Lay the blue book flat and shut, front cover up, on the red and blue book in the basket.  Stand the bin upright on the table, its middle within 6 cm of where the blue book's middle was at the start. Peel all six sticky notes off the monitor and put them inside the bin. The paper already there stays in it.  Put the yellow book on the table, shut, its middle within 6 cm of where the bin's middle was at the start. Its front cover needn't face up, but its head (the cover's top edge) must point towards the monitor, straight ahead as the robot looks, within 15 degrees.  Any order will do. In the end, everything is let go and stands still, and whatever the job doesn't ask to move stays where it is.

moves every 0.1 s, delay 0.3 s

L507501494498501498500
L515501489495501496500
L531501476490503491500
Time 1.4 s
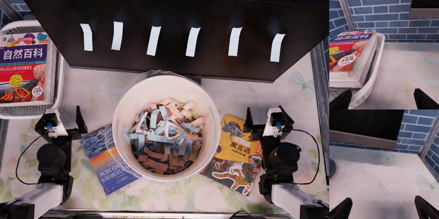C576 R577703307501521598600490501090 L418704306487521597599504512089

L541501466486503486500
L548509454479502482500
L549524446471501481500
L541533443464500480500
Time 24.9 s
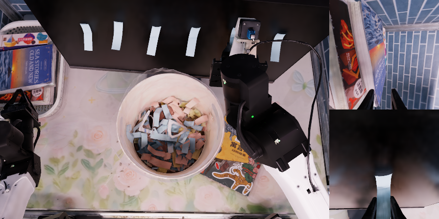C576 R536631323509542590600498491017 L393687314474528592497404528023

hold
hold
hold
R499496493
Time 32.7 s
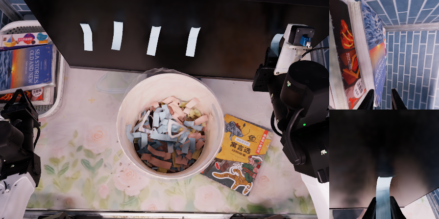C576 R559632321508542590600499491017 L393687314474528592497404528023

R500504500
R499505500
R499506501
R500506501
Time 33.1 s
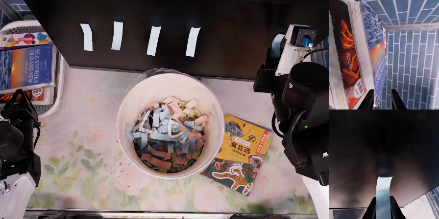C576 R559631320508541591600499491016 L393687314474528592497404528023

R500504501
R500503501
hold
hold
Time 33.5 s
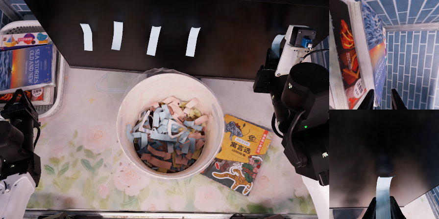C576 R559632320508542591600499491017 L393687314474528592497404528023

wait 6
R499498493
R499495485
R492493474498499500500
R485491463498498500500
R465498460496496499500
R452507463493495499500
R442518468491494499500
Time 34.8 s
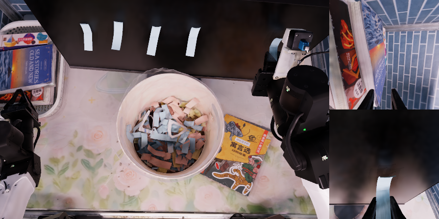C576 R556632317506543590600499494017 L393687314474528592497404528023

R441523472489495498500
R441524475489496498500
R440523475490497498500
R442525475489496498500
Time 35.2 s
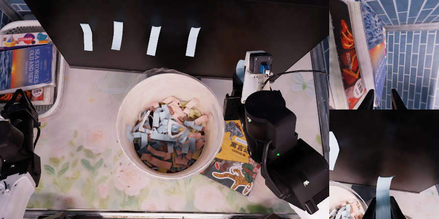C576 R536635306495549587600498507017 L393687314474528592497404528023

R443527475489496498500
R454540480485494497500
R462553482482493495500
R479567487478491494500
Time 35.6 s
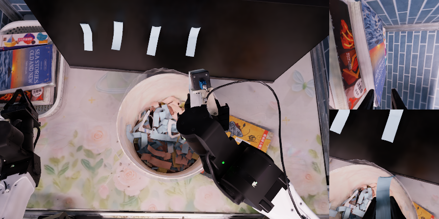C576 R512645298487560579598497519017 L393687314474528592497404528023

R488577490476489493500
R496580492477489493500
R497575496480490494500
R494561498487492497500
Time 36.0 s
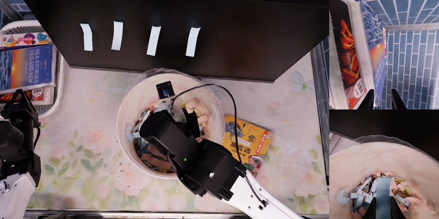C576 R500661293483574565596497528017 L393687314474528592497404528023

R492550499493493500500
R492535501498496501500
R493524503501497502500
R494510505502498502500
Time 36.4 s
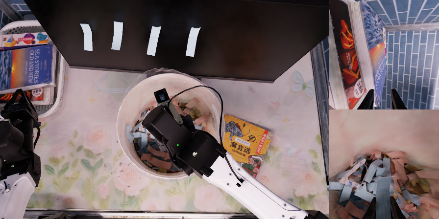C576 R501686291485587546593497536017 L393687314474528592497404528023

R496504505
R497500504
R499500503
R500501502500500499520
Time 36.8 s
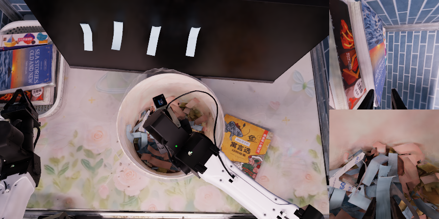C576 R500694290483588544592498538017 L393687314474528592497404528023

R501501501500500499520
R501501501500500499513
R501501501
hold
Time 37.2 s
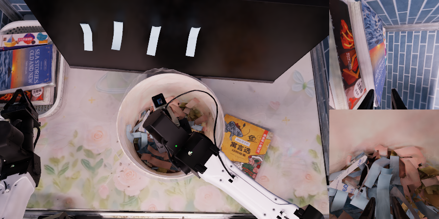C576 R499694291482587545592499539029 L393687314474528592497404528023

hold
hold
hold
hold
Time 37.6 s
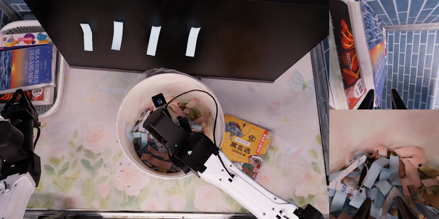C576 R500694291482588545592499539035 L393687314474528592497404528023

hold
R501490501
R501481500
R500461501502501501500
R501446500504502501500
R503433499511506503500
R506427498517511504500
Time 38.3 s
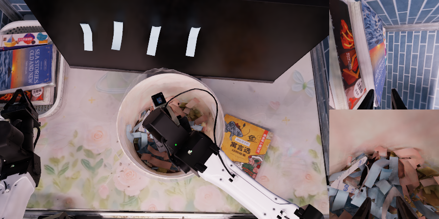C576 R499691291482587545592499539035 L393687314474528592497404528023

R511424499521515504500
R515414504525518507500
R525411520528522508505
R534414531529525507505
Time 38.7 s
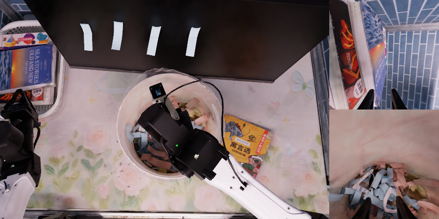C576 R497673293481581556594498535035 L393687314474528592497404528023

R540425540527527505507
R542435545525527503505
R536456549520523502505
R526472549515518500500
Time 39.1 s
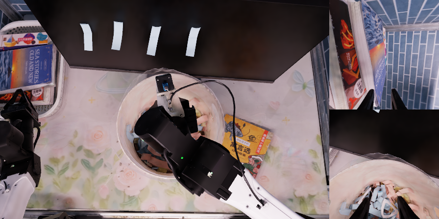C576 R501648299488562578598497518040 L393687314474528592497404528023

R514485543510510500500
R506489539507505501500
R502491530506502502500
R499491524505500503500
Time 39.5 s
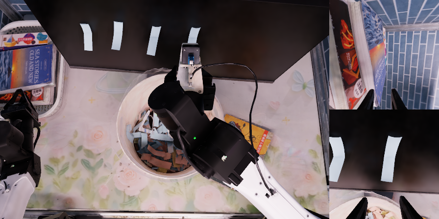C576 R512636314506547588600496495046 L393687314474528592497404528023

R496491514504499503500
R495491507503498503500
R495491503503498503495
R495491501503499503495
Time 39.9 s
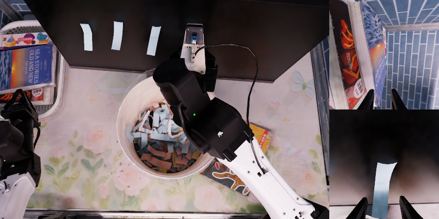C576 R515636324511544589599495490046 L393687314474528592497404528023

R496492501503499504492
R496492501503499504492
R497493501502499503492
R498495500501499502492
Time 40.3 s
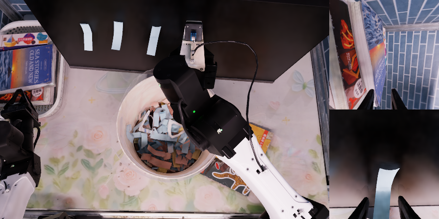C576 R514636325511544589599495491041 L393687314474528592497404529023

R499496500501500501492
R499498500500500501492
R500500500500500500492
R500501500500500500492
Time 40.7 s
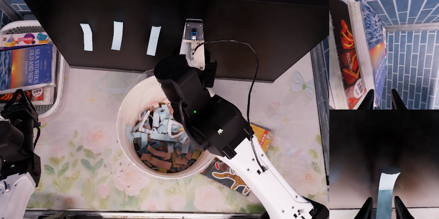C576 R514634325509542590600497491029 L393687314474528592497404529023

R500503500499500499492
R500503500499500500492
R500503500499500500493
R500503500499500499495
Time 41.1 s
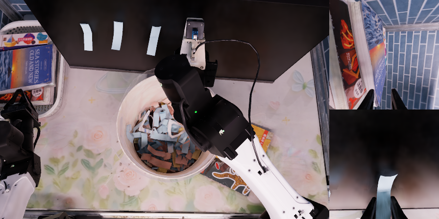C576 R514633325508541591600498492018 L393687314474528592497404529023

R499503500499500499495
R500503500499500499506
R500503500
R500502500
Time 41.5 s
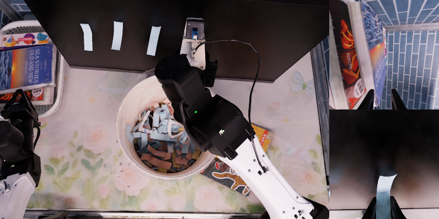C576 R514633325508541591600498492017 L393687314474528592497404529023

R500502500
R500502500
R500502500
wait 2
R500498493
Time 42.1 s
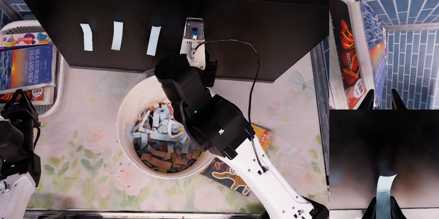C576 R514633325509542590600498492017 L393687314474528592497404529023

R499495485
R497495472499499500500
R495493460497497500500
R489504447493492501500
R488513439489488501500
R486528436484484501500
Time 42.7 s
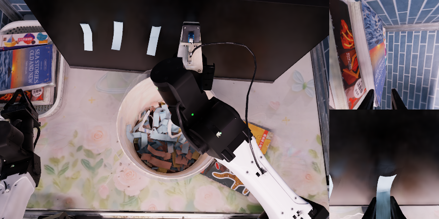C576 R511635322508544589600496494017 L393687314474528592497404529023

R482538438480481501500
R484553449477481499500
R487563459475482498500
R493569471474484497500
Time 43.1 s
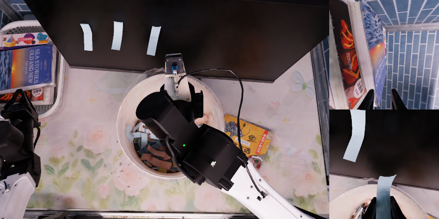C576 R504643305497555583599494508017 L393687314474528592497404529023

R496570480474485497500
R499564487479487499500
R498563492482488499500
R494555494489490501500
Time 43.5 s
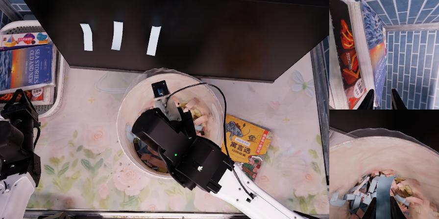C576 R500665294488576563596493527017 L393687314474528592497404529023

R491546497495493502500
R492532500499495504500
R492520503502497504500
R493508504503498504500
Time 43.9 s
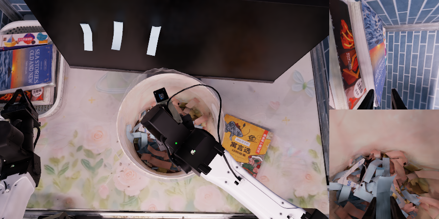C576 R502686291487588545593495536017 L393687314474528592497404529023

R495501504503499504500
R497499502502499503500
hold
R501501500501499501520
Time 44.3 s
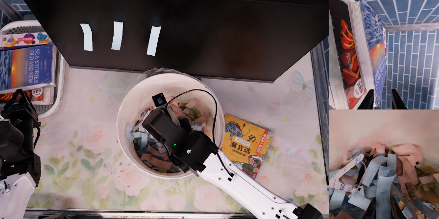C576 R500694291485588544593497538017 L393687314474528592497404529023

R501501500501499500520
R501499499501499500512
R501496500
R501496500
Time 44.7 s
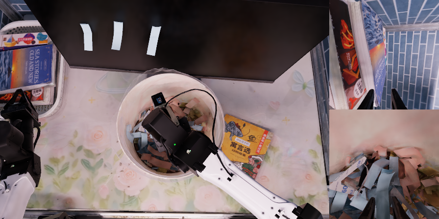C576 R500694291483588545592498538029 L393687314474528592497404529023

R501496500
R501496500
R500496500
R500496500
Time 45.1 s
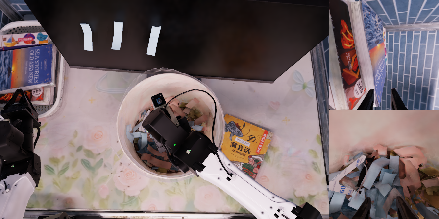C576 R500695291484588545592498539036 L393687314475528592497404529023

R500496500
R500497500
hold
hold
hold
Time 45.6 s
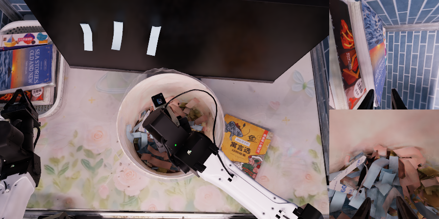C576 R500694291483588545592498539036 L393687314474528592497404529023

R500490500
R500480500
R500458500502502501500
R500440500505503502500
R503427500512507504500
R507422498518512504500
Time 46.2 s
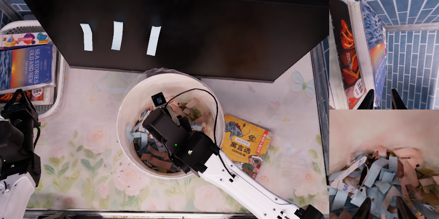C576 R499691291482587546592498539036 L393687314475528592497404529023

R520423496520513504506 L507495500499502503500
R532423499521514504506 L515489500498503507500
R555439503515512502516 L531476500497507514512
R570451504510508500513 L546462500497511521512
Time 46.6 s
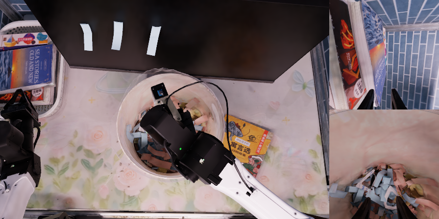C576 R498668292479578558594500535037 L393687314475528592497404529023

R581466505504504498520 L554449500496514528513
R583480502500499495514 L556444499495514533507
R577498496496492493520 L555448497493514537507
R571510492493486492513 L554455494491513539500
